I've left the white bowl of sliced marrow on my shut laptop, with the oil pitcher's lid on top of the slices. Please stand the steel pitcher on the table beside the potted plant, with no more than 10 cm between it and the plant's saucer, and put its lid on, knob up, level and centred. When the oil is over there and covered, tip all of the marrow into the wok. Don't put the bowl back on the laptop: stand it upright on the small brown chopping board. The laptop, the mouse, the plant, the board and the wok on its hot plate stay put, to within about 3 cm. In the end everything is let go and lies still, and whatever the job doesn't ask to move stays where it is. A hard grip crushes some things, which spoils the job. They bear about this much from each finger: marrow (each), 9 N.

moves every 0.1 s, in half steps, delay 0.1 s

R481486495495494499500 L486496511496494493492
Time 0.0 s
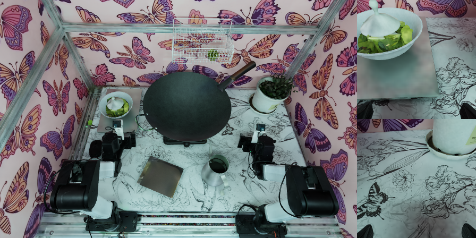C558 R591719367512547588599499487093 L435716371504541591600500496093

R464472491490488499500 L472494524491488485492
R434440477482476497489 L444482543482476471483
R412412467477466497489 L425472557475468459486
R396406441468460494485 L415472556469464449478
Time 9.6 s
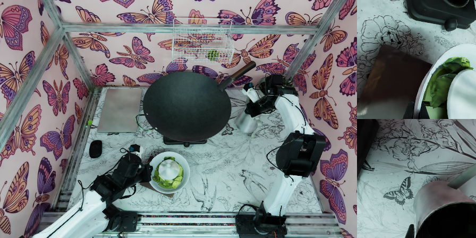C558 R584699388474591533588508547006 L472710322545571554587452491005

L499496503
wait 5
R501506497
R501512497502500499495
R501520497
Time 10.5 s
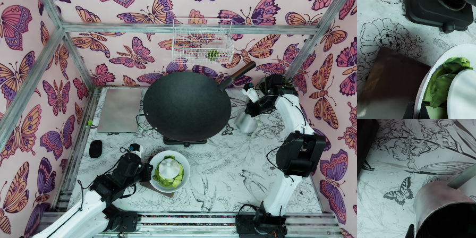C558 R584699388474591533588508547006 L472709323545571554587451491005

R501526497503500498495
R500522500
R500514504508500498495
R502508508508500498495
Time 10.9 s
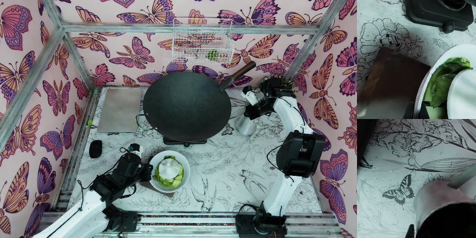C558 R583703387474591532588509547006 L472709323545571554587452491005

R503510505506500499495
R504508502
R503508501
R502506499
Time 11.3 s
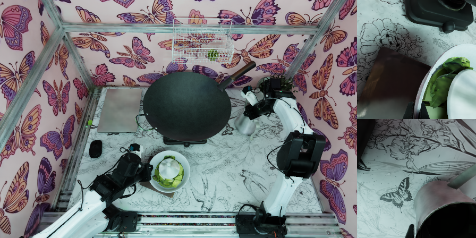C558 R584704388474590535588507547006 L472709323545571554587452491005

R501506497
R501506497
R501506497
R502506499499500498539
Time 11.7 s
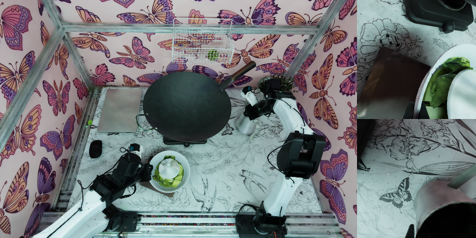C558 R584704388474590536588507548006 L472709323545571554587452491005

R502506499499500498539
R500508496497502499526
R500522488488502500500
R501530486487502501500
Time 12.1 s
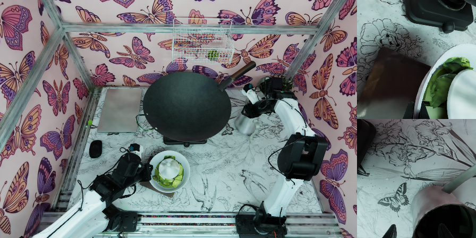C558 R584700390474588541587503548043 L472709323545571554587452490005

R501530486487502501500
R505510478487502501500
R511490472488502500500
R517462466491502501500
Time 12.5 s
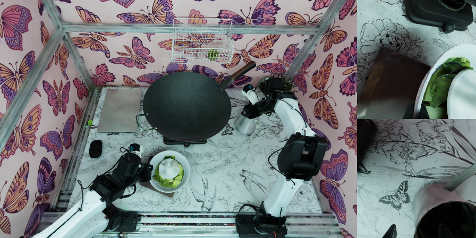C558 R584701387474589537587505548043 L472709323545571554587452490005

R524432467
R514420466502498499500
R499418461503494498500
R460422442503490501500
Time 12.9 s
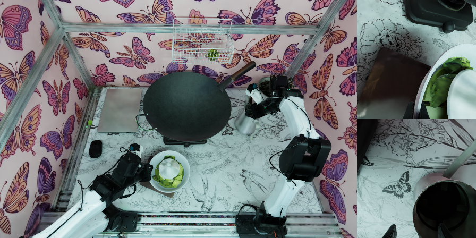C558 R587694383475590535588506547043 L472709323545571554587452490005

R432426431503486501500
R400430416503482501500
R381440404500482500500
R377454402499484498500
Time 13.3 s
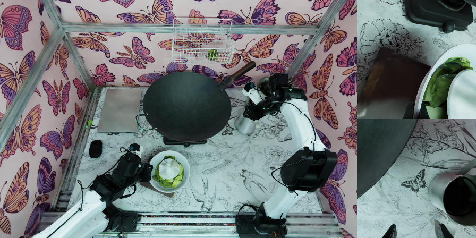C558 R573682372471589536583504556043 L472709323545571554587452490005

R381464404498488497500
R383474407498492497500
R387478410498494497500
R388486412498494497500
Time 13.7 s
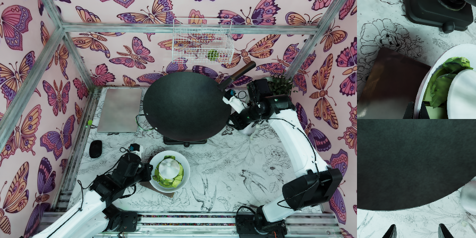C558 R550676357468589532575503566043 L472709323545571554587452490005

R390492415501496497500
R391502417501496497500
R390508419503498498500
R390512427506498499500
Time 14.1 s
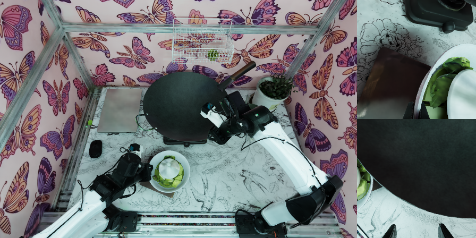C558 R529677340466590527567503574043 L472709323545571554587452490005

R387516430509498499500
R387520433510500501500
R386528436508500502500
R395536447507502500500
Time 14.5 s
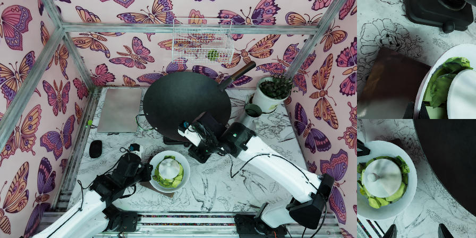C558 R512679326464590525560501580043 L472709323545571554587452491005

R406542457507502500500
R432534476507506500500
R452522490507506503500
R474510507507508503500
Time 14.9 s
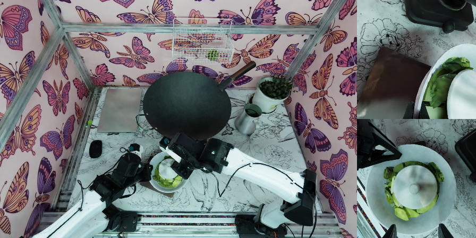C558 R498685315464590525557500582043 L472709323545571554587452491005

R484506512505508501500
R488506512504506500500
R490508511504506500500
R489506509
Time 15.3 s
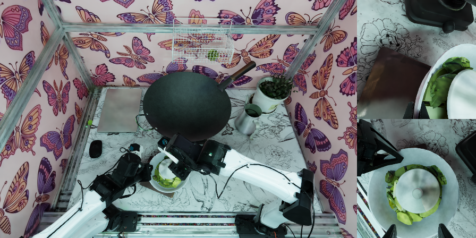C558 R497685316464590526558500581043 L472709323545571554587452491005

R489504509
R491504508
R494502506
R498498504
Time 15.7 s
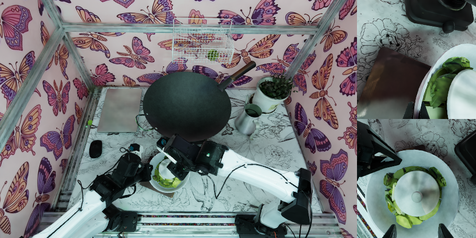C558 R496686316465589528560499580043 L472709323545571554587452491005

R498496501
hold
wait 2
R490520506
R481542511
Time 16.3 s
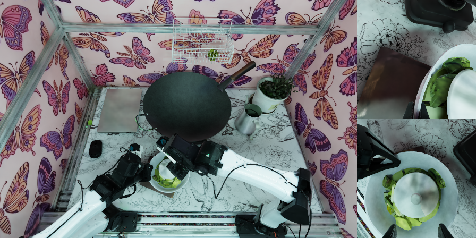C558 R496686317464589529560498580043 L472709323545571554587452491005

R474562516
R475574517
R478560518
R480542517
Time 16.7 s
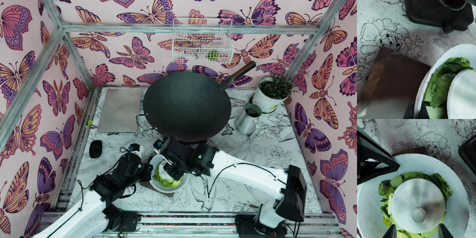C558 R493694318465590528560498580043 L472709323545571554587452491005

R487522513
R494514509
R500510504
R504512502
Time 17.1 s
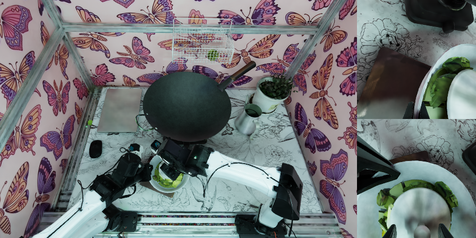C558 R490697320463588529560499580043 L472709323545571554587452491005

R507514500
R507514500
R507512500
R504506502
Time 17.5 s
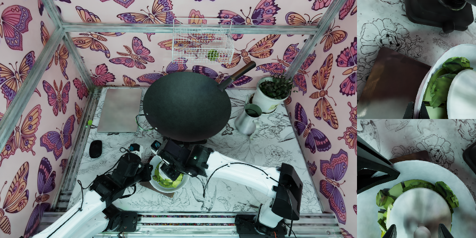C558 R490698320464589529560499580043 L472709323545571554587452491005

R504504502
hold
hold
hold
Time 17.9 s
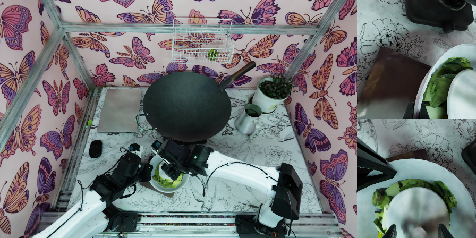C558 R491699320465589529560498580043 L472709323545571554587452491005

hold
hold
R499500498498500501460
R499500498500500500460
R500500500500500500479
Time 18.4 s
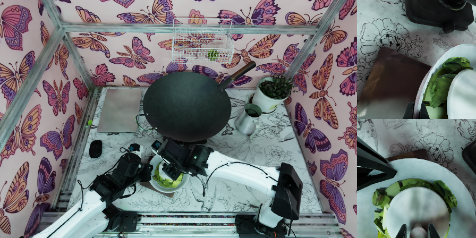C558 R491699320464589528560498580016 L472709323545571554587452491005

R500498500500500500485
R500498500500500500485
R500500500500500500485
R500478500
R500458500
R507442500
R510430501501504502490
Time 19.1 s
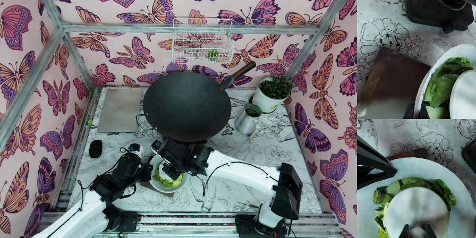C558 R491697320465589528560498580016 L472709323545571554587452491005

R546438498500510500490
R577442495500516500490
R621444499501524502490
R650444500502528503490
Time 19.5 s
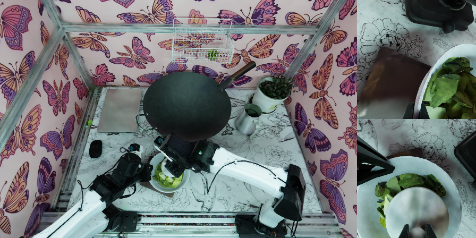C558 R498690320467590529563499577016 L472709323545571554587452491005

R664452508501532502490
R665460514501532502490
R660470520500532500490
R657478524499528498490
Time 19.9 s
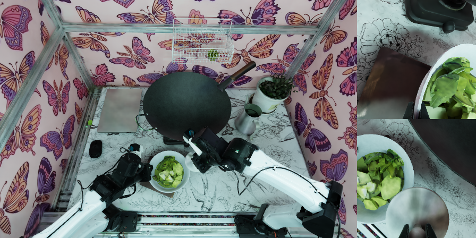C558 R525683324472589537577499563016 L472709323545571554587452491005

R650478531499524498490
R643476539499522498490
R633476550499518498490
R623474556499516498490
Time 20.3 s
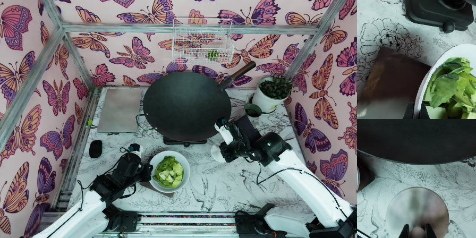C558 R551681334481589541589499546016 L472709323545571554587452491005

R607468573501514502490
R595462590504512502490
R582470604504512502490
R576478613504514502490
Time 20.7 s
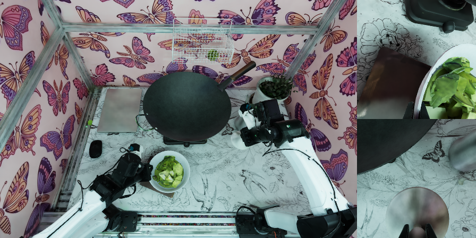C558 R570679349487590542595499532016 L472709323545571554587452491005

R562488621504516502490
R552494632507518503490
R534502625508518502490
R523506615510518501490
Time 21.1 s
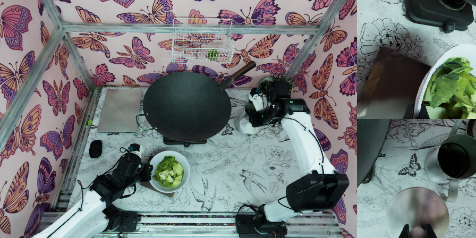C558 R581682369492591541598499522016 L472709323545571554587452491005

R513500583510516501490
R512490563510514501490
R508480537512510500490
R507474524512508500490
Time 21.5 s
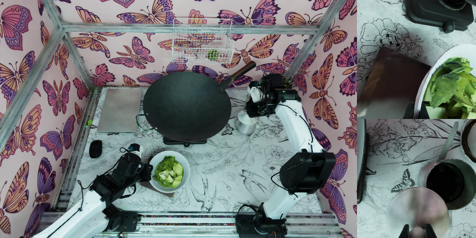C558 R581686379493591541599500517016 L472709323545571554587452491005

R507476515509506499490
R505476511507506500490
R505478511507504500490
R505478511507504500490
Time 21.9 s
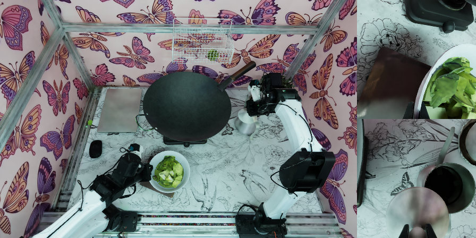C558 R582685380493590543599500516016 L472709323545571554587452491005

R505482509506504499490
R503488505
R502494503
R501496502
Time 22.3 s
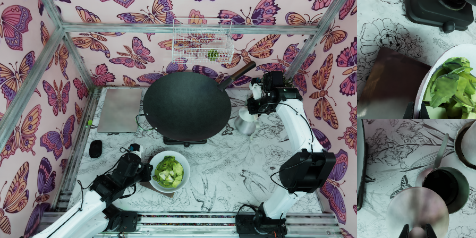C558 R582683381494589544599500514016 L472709323545571554587452491005

R498496501
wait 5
R516502514
R535508530
R548514544
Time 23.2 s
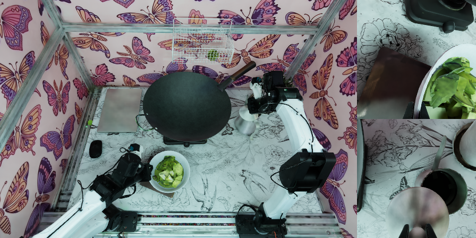C558 R583682382495589546599499513016 L472709323545571554587452491005

R555530548
R540538539494494501490
R527536528494492501490
R509534515495492503490
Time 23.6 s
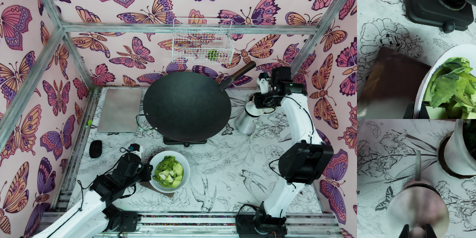C558 R593685390498589546599497510016 L472709323545571554587452491005

R501532509498492504490
R496532505498492504490
R497538502496494505490
R496540498493494504490
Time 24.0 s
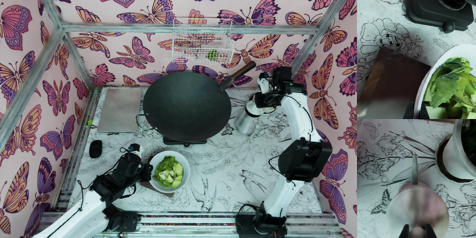C558 R594686392497588548599497512016 L472709323545571554587452491005

R497538495493496504490
R497534495495496503490
R497532495493496504490
R497526495493496504490
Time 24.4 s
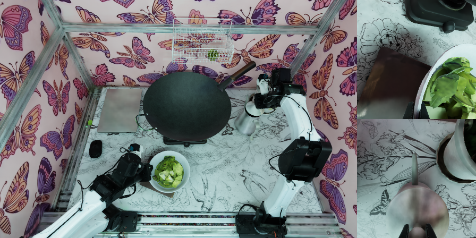C558 R594688392497588547599497512016 L472709323545571554587452491005

R497522495495496503490
R497522495495496503490
R497522495495496503490
R497518495494496501490
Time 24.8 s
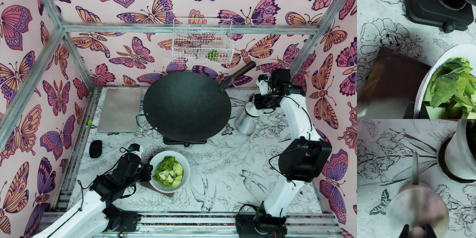C558 R594689391495588547599498513016 L472709323545571554587452491005

R496512498
R499510498
R498504497
hold
